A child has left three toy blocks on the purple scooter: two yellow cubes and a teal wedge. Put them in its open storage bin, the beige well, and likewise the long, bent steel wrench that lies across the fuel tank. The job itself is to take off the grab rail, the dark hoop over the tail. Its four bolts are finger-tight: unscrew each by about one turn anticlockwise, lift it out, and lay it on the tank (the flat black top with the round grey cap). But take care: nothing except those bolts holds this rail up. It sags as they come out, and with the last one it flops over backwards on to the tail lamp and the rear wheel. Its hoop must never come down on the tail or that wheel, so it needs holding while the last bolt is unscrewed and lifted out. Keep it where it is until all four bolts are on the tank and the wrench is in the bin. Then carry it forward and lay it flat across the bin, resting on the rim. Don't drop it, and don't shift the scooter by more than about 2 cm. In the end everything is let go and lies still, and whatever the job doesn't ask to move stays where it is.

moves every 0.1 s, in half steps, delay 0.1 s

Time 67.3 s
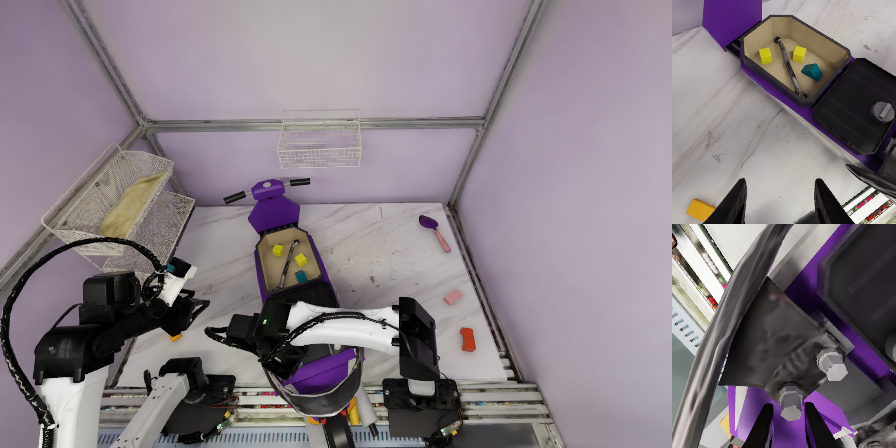C549 R471683295500600501562500579022 L418652323536569563586501450041

R501506501501668499500
R501506501501668499500
R501506504501624499478
R501506504501580499478
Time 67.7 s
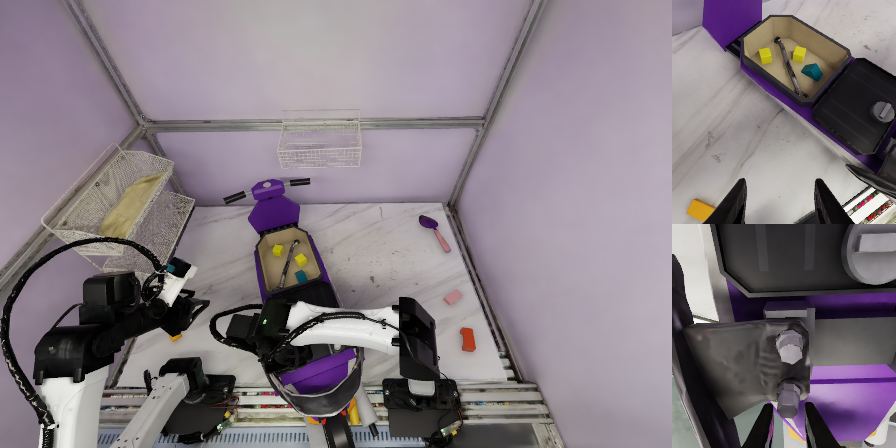C549 R471683295500600500599500517012 L418652323536569563586501450041

R501506504501544499489
R501506504503526497489
R501506504503516497489
R501504504503466497490
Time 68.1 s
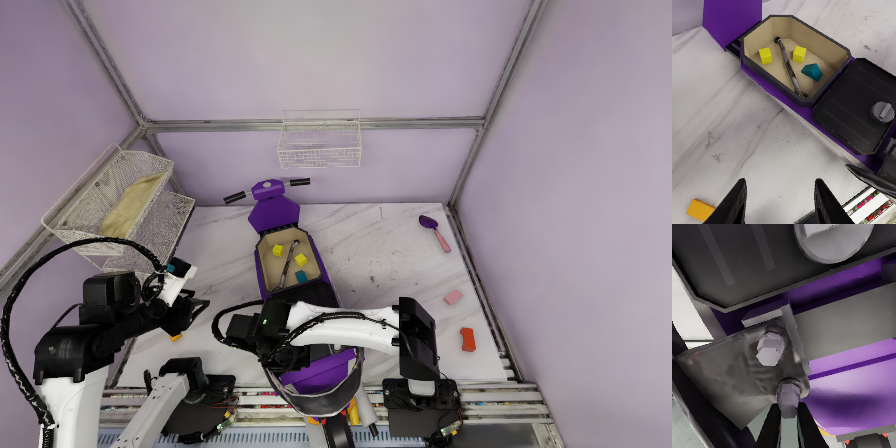C549 R471683295500600500600500500012 L418652323536569563586501450041

R501504504503418497490
R501504504503378497490
R501504504503356497490
R500504503503344497490
